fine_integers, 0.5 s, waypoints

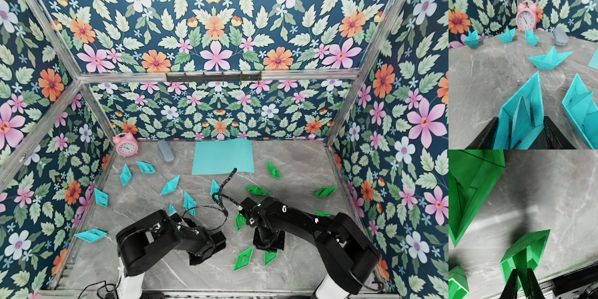R 169 -160 53, -16 -18 -97, -21 -96 21, 10. L 265 199 59, 73 62 -28, 65 -76 1, 49. Camera -85 -24 910, 65 4 -76, 2 -100 -3
16947,-16039,5339,29161,-3293,-1994,959,26510,19945,5880,-20885,-7775,-15729,4892

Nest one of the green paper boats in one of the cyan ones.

21514,-18713,12331,28979,-5774,-2094,768,22156,7902,11621,-23397,-3932,-17588,4744
